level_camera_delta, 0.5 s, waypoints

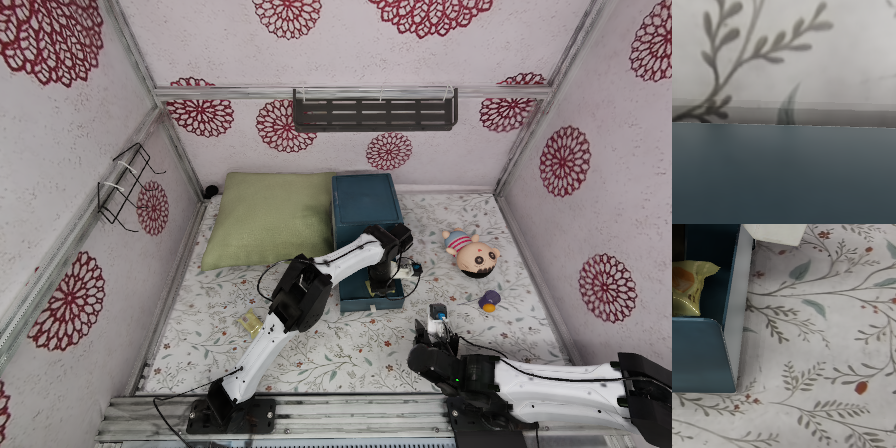R 227 797 323, -6 46 88, 100 -1 7, 35. L 131 851 461, 13 99 3, 8 2 -100, 38. Camera 885, 0 77 64, 100 1 0

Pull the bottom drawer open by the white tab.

R500500500500500500501 L498494493496501500512
